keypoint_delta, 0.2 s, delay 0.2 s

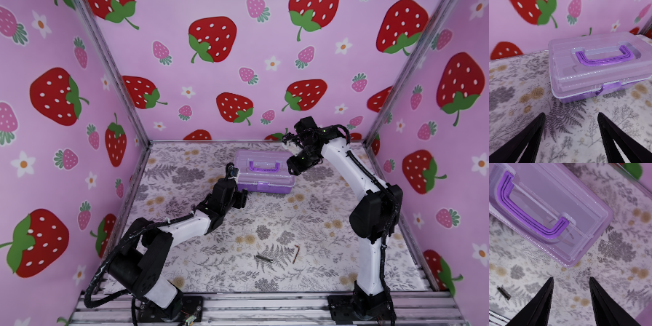R 195 704 554, -16 95 27, 83 -2 55, 51. L -38 763 505, 27 51 82, 95 0 -32, 75. Camera 880, 0 77 64, 100 1 0

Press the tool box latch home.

R521474478477498493516496520 L475505483517524457540523486
